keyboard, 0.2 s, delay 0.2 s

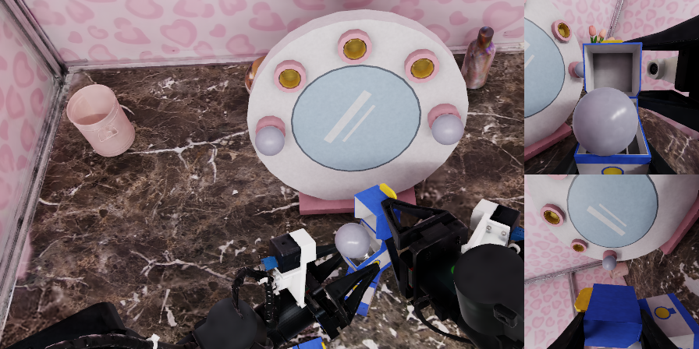R 75 622 263, -47 33 82, 6 94 -35, 48. L 33 681 239, 82 -8 56, 51 -34 -79, 46. Camera 856, -12 87 47, 99 13 0

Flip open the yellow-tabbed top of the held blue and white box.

R> s1 z15 L> a4 r3 s2 x2
